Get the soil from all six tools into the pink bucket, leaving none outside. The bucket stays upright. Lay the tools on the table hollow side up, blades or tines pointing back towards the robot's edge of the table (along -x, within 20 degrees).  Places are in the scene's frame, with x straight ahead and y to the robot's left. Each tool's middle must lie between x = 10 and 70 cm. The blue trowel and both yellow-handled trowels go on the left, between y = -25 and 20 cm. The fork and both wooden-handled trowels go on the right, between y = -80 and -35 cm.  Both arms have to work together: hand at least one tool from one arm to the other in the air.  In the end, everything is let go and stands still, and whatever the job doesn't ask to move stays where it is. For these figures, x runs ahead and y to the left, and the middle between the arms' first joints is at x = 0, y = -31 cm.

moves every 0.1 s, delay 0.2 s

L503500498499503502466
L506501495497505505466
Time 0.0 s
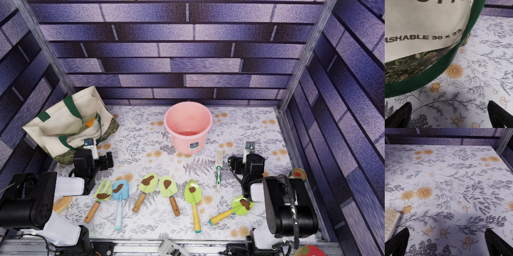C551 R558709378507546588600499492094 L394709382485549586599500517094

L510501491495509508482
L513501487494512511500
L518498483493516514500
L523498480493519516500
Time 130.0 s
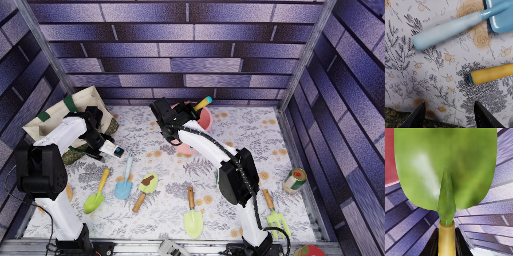C551 R508650401558523578444442559019 L406704373509600503463506407060

R501480495508502503490
R501483495507502503490
R501488496505501502490
R500495498503501501490
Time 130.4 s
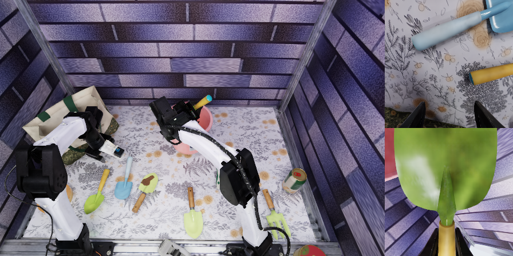C551 R508648401559521578445439557019 L406704373509600503463506407060

hold
R499504501
R499504501
R499504501
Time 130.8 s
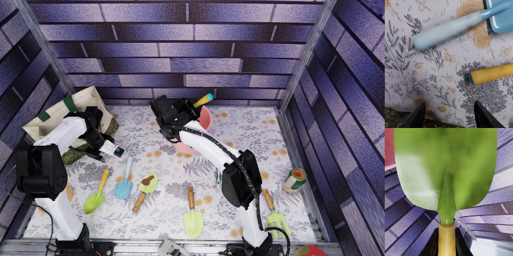C551 R508644400559518579447436555019 L406704373509600503463506407060

R499505501
R499504501
R499504501
R498504501
R499504501
R499504501
R499504501
R499504501
R499503501
R499504501
R499503501
R499503501
R499503501
R496503498496497500490
R492502496493494500490
R487499491490490501490
R482494488488487502490
R479488484488485505490
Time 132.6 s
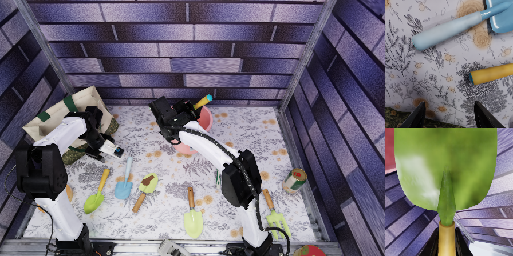C551 R507646399558521579443441557019 L406704373509600503463506407060

R478483481488484506490
R478482477487483508490
R478482473487482509490
R479490468485481509490
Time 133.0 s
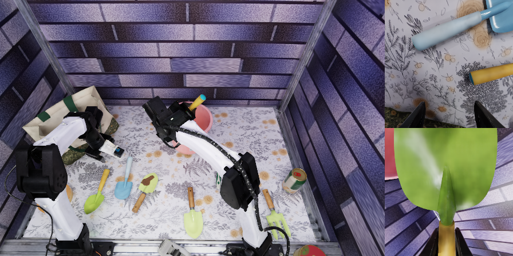C551 R499646395544534583435448556019 L406704373509600503463506407060

R479497463484480509490
R482504462483480509490
R483512462483481508490
R488512470486486506490
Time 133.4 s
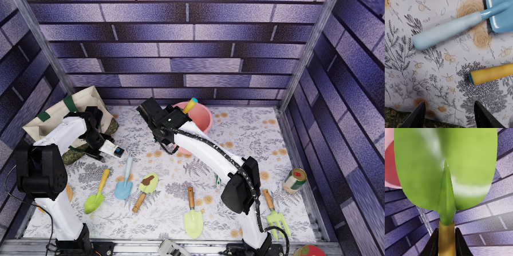C551 R492647388529547583429453552019 L406704373509600503463506407060

R488516471486487504490
R487519471485487504490
R490518471486488503490
R490517468485488504490
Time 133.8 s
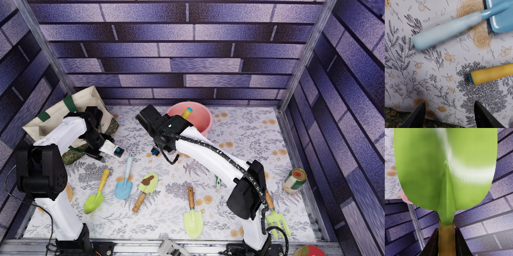C551 R486657378515563576422460548019 L406704373509600503463506407060

R490517466484488504490
R491514468485489504490
R490515466484489503490
R489517464483489503490
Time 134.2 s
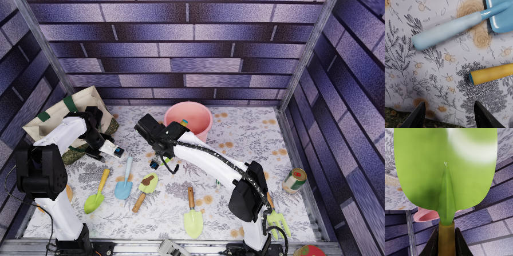C551 R482667370508574567417468546019 L406704373509600503463506407060

R491515466484490503490
R491517462483489502490
R491517460482489502490
R492514462483490502490
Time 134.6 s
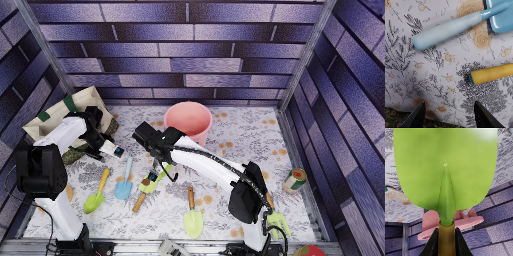C551 R479674363504582556414474543019 L406704373509600503463506407060

R492515460482490501490
R493517458481490501490
R494517460481491500490
R492520458480491499490
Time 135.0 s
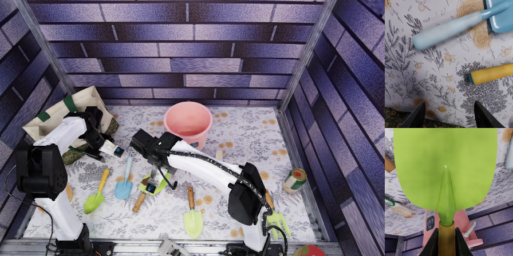C551 R476680353499590543410480539019 L406704373509600503463506407060

R490522458479490499490
R490523461480491499490
R487526461478491498490
R485527460478491498490
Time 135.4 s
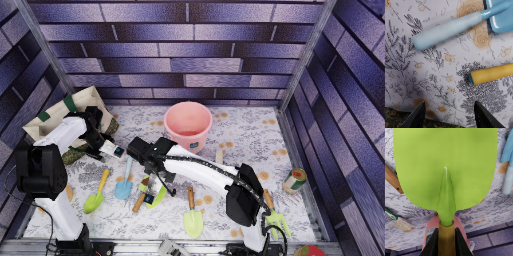C551 R471687342496596527406487533019 L406704373509600503463506407060

R485525463479491499490
R481525465480491500490
R479523468481492502490
R476526470482492502490
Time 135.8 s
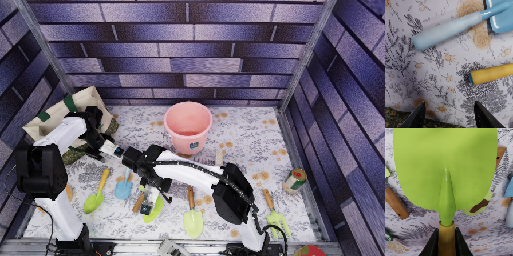C551 R468697334498599512404495528019 L406704373509600503463506407060

R481518476485494503490
R485519481488496503490
R489519486491497503490
R492522487492498502490
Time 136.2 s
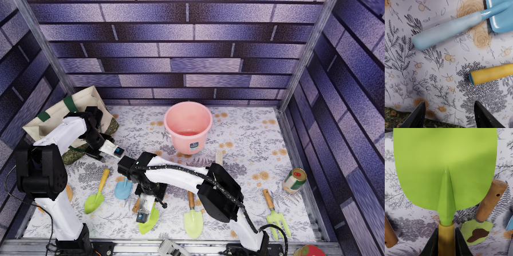C551 R462707327499600497402500522019 L406704373509600503463506407060

R495525487492498500490
R498522487493498499490
R499517489494498500490
R501513490494498500490
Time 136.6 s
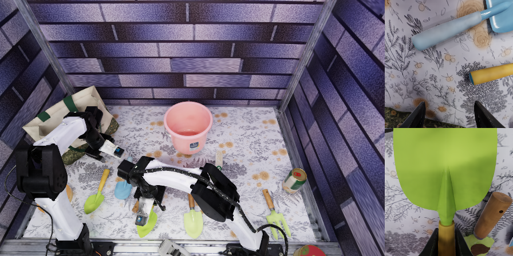C551 R460713326499600495402500521019 L406704373509600503463506407060

R501511490494499500490
R501510490494499500490
R502510490494499500490
R503510490494499500490
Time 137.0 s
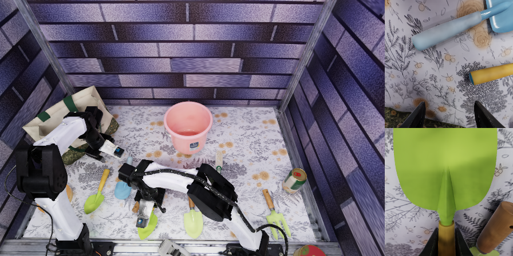C551 R460718326499600494402500520019 L406704373509600503463506407060

R503509490494499500490
R502506491495500499490
R502504491495500499490
R502502491495500500490
